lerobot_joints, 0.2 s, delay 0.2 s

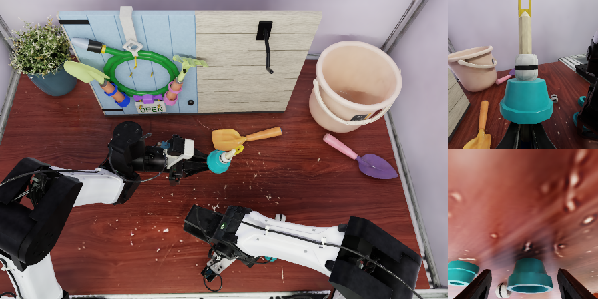R joints 62 98 54 -50 19 -73, 168 -105 25, 24 -24 -94, 70 71 -1, 69. L joints -28 112 47 60 66 14, 304 -22 158, -5 -100 -4, -99 6 -14, 11. Camera -7 -7 861, 44 -6 -90, -2 -100 5
{"right_j1.pos": 62.1, "right_j2.pos": 98.3, "right_j3.pos": 54.4, "right_j4.pos": -49.9, "right_j5.pos": 19.1, "right_j6.pos": -73.5, "right_grip.pos": 79, "left_j1.pos": -27.6, "left_j2.pos": 111.8, "left_j3.pos": 46.8, "left_j4.pos": 59.5, "left_j5.pos": 66.0, "left_j6.pos": 13.9, "left_grip.pos": 13}

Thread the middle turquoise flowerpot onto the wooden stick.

{"right_j1.pos": 61.2, "right_j2.pos": 98.2, "right_j3.pos": 54.4, "right_j4.pos": -49.1, "right_j5.pos": 19.0, "right_j6.pos": -73.9, "right_grip.pos": 56, "left_j1.pos": -27.6, "left_j2.pos": 111.8, "left_j3.pos": 46.8, "left_j4.pos": 59.5, "left_j5.pos": 66.0, "left_j6.pos": 13.9, "left_grip.pos": 0}
